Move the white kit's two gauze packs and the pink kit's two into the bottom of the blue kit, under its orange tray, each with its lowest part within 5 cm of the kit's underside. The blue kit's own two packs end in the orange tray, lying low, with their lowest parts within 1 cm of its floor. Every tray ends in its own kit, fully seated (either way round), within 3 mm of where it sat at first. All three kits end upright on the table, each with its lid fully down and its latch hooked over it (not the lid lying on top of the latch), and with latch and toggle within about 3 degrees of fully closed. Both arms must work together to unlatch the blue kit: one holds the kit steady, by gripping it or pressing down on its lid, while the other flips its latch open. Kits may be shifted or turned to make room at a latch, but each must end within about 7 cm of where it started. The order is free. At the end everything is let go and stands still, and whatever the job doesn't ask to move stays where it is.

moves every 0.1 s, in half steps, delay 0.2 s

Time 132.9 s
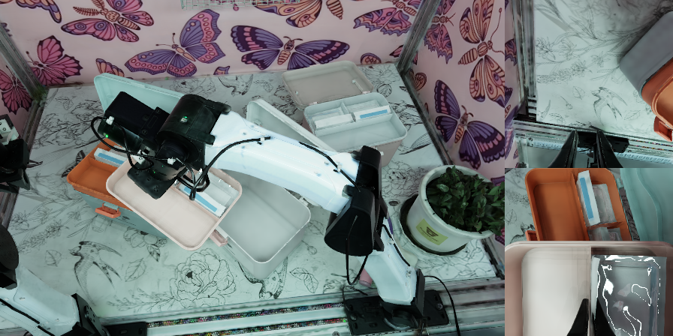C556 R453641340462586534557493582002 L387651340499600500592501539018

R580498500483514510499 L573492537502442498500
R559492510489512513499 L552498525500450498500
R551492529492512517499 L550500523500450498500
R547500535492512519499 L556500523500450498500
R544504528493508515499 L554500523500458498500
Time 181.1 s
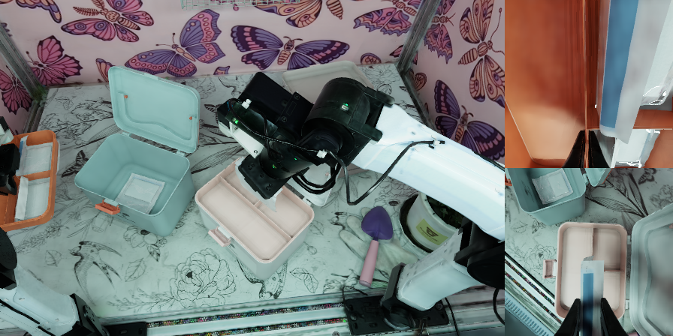C556 R498629333469589533566495575017 L383650338498600500595502530002

R431494532516482496490
R429492533516482498490
R422494537518482500490
R418496538518480500490
R418496536518480500490
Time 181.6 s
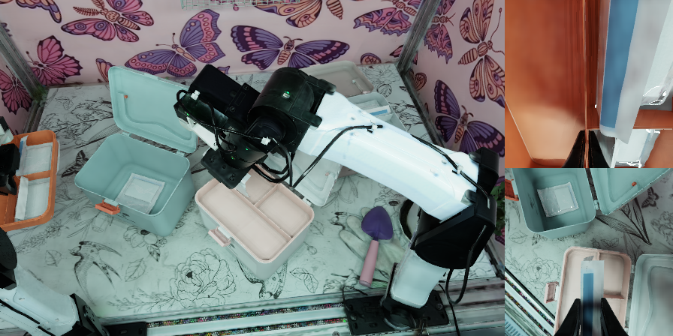C556 R484629339469588536558487580017 L383650338498600500595502530002

R416496536520480502490
R414498536520480502490
R416498534520482504490
R416498536520482506490
R425502533520484506490
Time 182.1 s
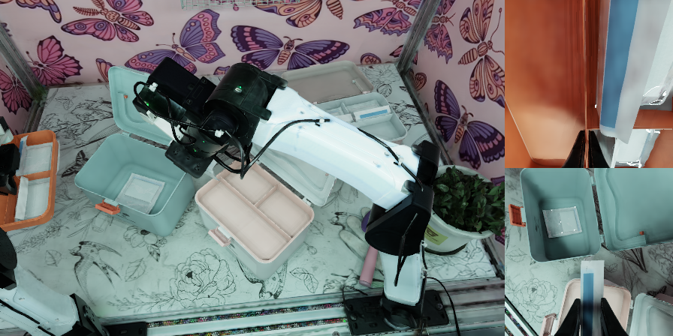C556 R469629345465584541550480584017 L383650338498600500595502530002

R433502532518484506490
R439500526516486506490
R456498520512490503490
R462500516510492503490
R468502515508492503490
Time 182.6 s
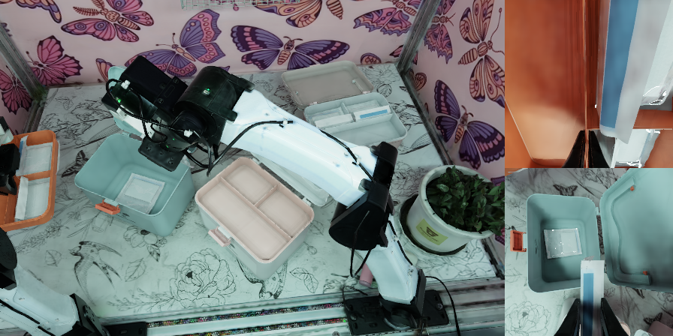C556 R456630351459579545544474586017 L383650338498600500595502530002

R469506513508494503490
R471508513508494503490
R471508513508494503490
R471504513506494503490
R469504513506494505490
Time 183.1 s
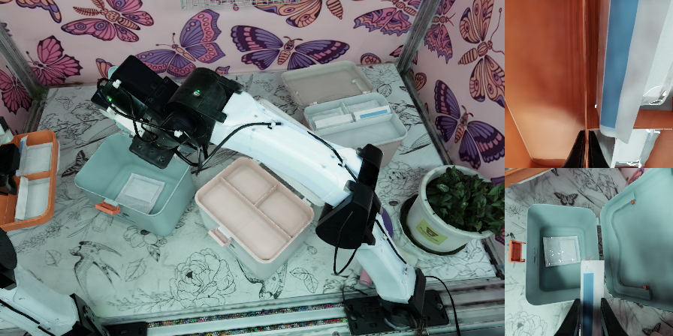C556 R452631353457578547543472586017 L383650338498600500595502530002

R473504511506494503490
R483510506504496500490
R485506505
R487506505
R487506505
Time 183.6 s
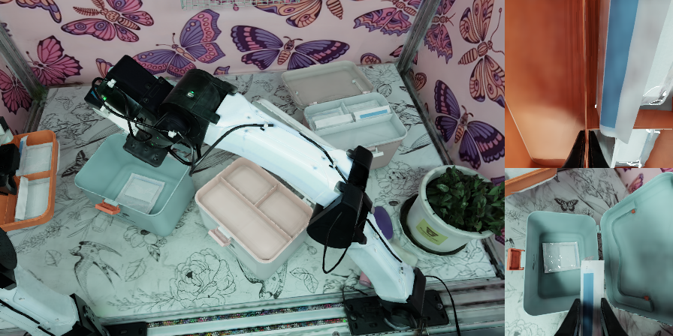C556 R449631354455576547542471586017 L383650338498600500595502530002

R489506505
R489506505
R494508503
R496510502
R500508500
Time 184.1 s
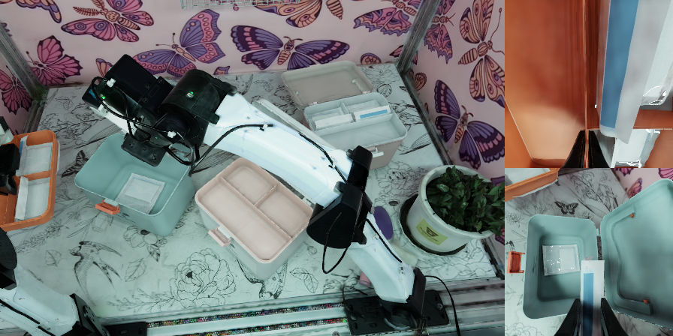C556 R448631354454575548541470586017 L383650338498600500595502530002

R500506500
hold
hold
hold
R495528506498500496490
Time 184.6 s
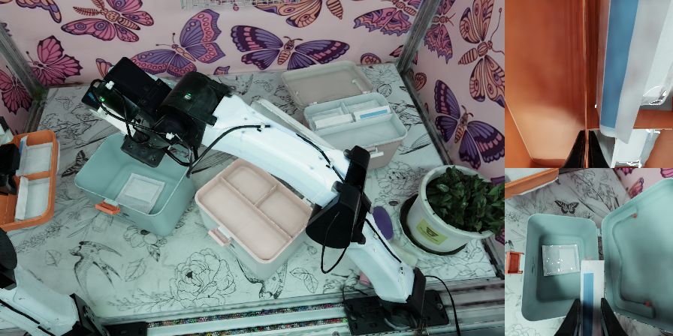C556 R447632354454575548541470586017 L383650338498600500595502530002

R491558511495498489490
R491556511495498489490
R491566515495498489490
R492570517493500489490
R492576521493500489490
R490580525493500489490
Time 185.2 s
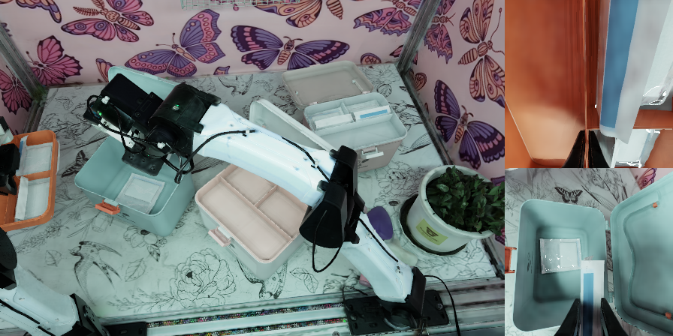C556 R446642355459579546538469587017 L383650338498600500595502530002

R491586529491500489490
R495584528491502489490
R496584526491502491490
R496582520491502493490
R495576508491502493490
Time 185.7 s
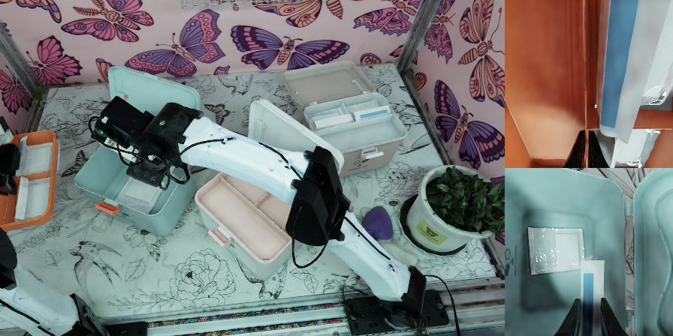C556 R444660359467584543535469588017 L383650338498600500595502530002

R496572498491504493490
R498548496492502497490
R498528482494504499490
R493510471
R487498465
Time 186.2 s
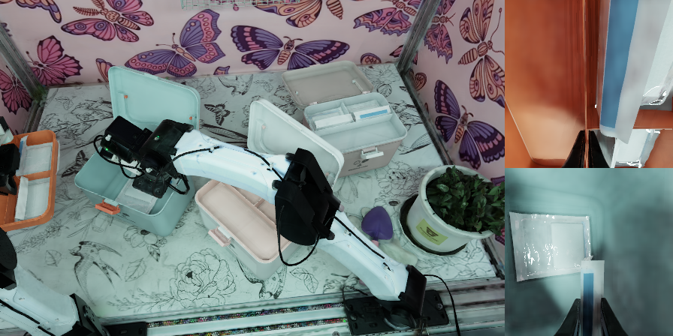C556 R443674360473588540534469589017 L383650338498600500595502530002

R486494462498502502490
R489490469
R494490479
R497490486498504502490
R499494486
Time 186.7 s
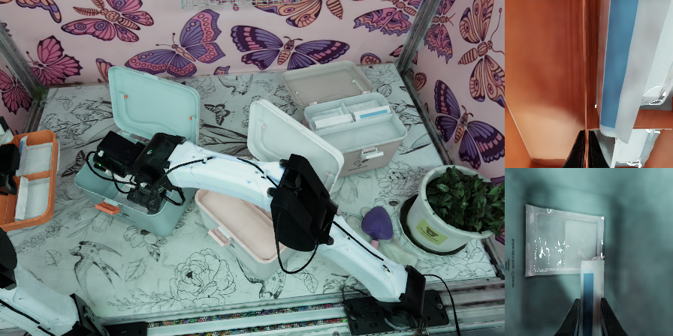C556 R441676353473588539533470590017 L383650338498600500595502530002

R498496484
R498496484
R499496486
R503496494
R504494498
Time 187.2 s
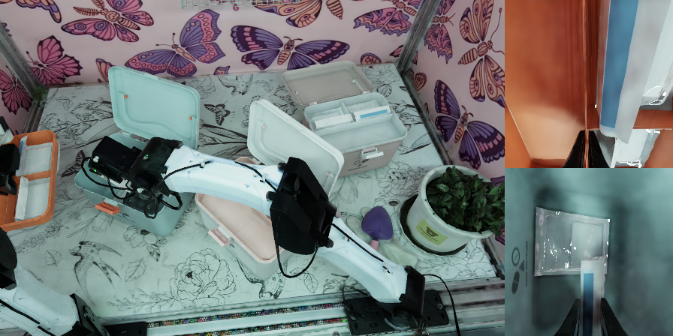C556 R439675351472588539533470590017 L383650338498600500595502530002

R506494501
R506494501
R506496501
R504498500
hold
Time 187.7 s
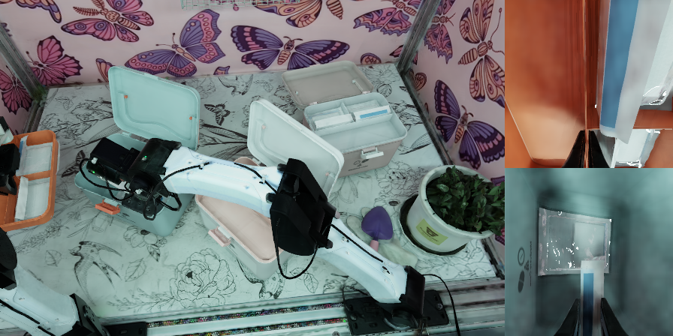C556 R439675350472588539534471589017 L383650338498600500595502530002

hold
hold
hold
hold
hold
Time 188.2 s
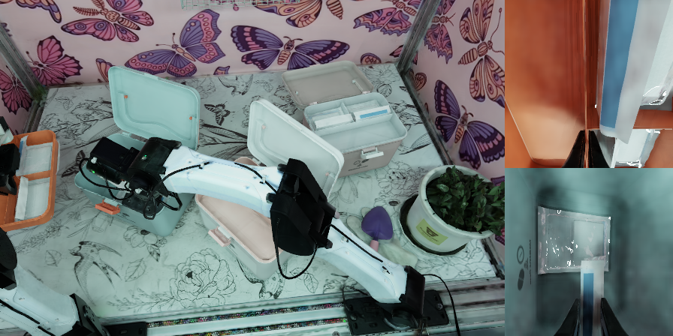C556 R440675350473588539535471589017 L383650338498600500595502530002

R500500502500498500515
R500500502500498500515
R500500502500498500513
hold
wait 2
R519472494498498496500
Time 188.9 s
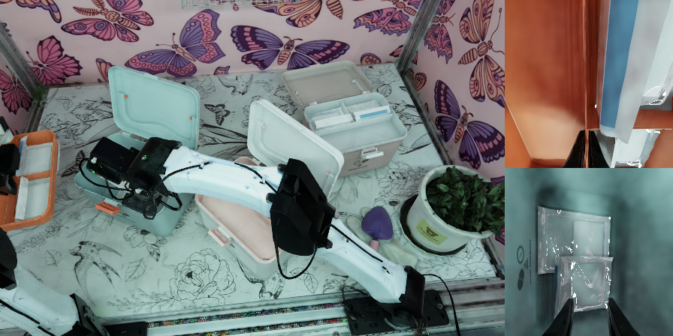C556 R440675350473588539535471589030 L383650338498600500595502530002

R540444486497496490500
R541400488499492494500
R537360493502486504500
R557356511502482502500
R588372526498480496500
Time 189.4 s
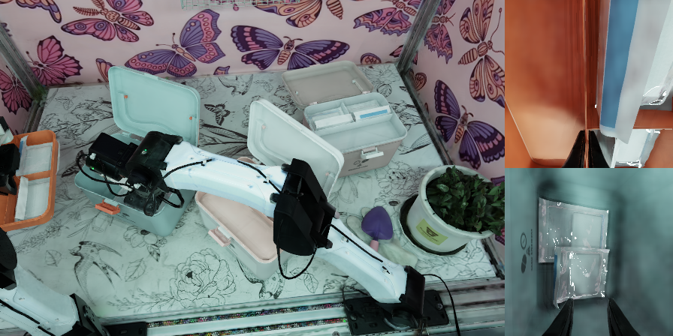C556 R442669349475589538532470590030 L383650338498600500595502530002

R610382543497478494500
R616386549498478496500
R612388547500474500500
R604396542502472502500
R594406545503468506500
